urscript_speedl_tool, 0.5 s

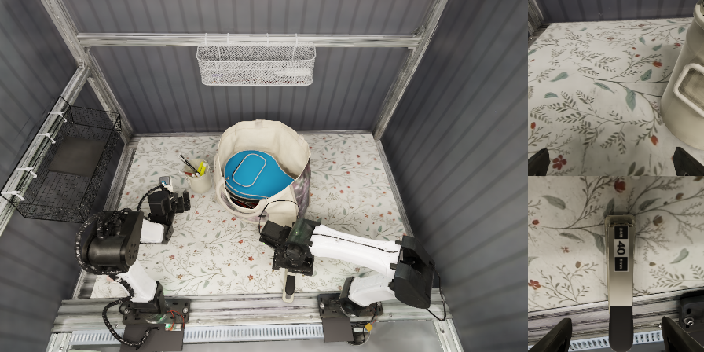R 94 871 262, 0 100 0, 99 0 -16, 73. L -344 919 556, -13 45 88, 99 7 11, 94. Camera 970, 1 82 57, 100 -1 0

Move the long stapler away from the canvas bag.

speedl(in_tool([-0.001, 0.000, 0.005, 0.00, 0.00, 0.00]), a=5) # right
rq_move(61) # right
speedl(in_tool([0.000, 0.000, 0.000, 0.00, 0.00, 0.00]), a=5) # left
rq_move(0) # left
